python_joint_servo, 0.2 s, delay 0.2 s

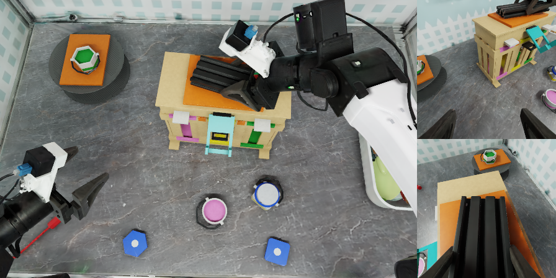R joints 22 108 101 -43 -39 -36, 415 -33 241, 25 76 -60, 95 -32 -2, 60. L joints 10 37 32 -28 42 25, 245 233 207, 73 -55 -41, -60 -80 -1, 73. Camera 122 1 729, 33 2 -94, 3 -100 -1
right.servo_j([0.379, 1.885, 1.763, -0.758, -0.673, -0.627])
right.gripper.move(0.060)
left.servo_j([0.175, 0.652, 0.563, -0.488, 0.730, 0.437])
left.gripper.move(0.073)

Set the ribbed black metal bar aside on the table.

right.servo_j([0.237, 1.840, 1.805, -0.739, -0.625, -0.514])
right.gripper.move(0.019)
left.gripper.move(0.074)
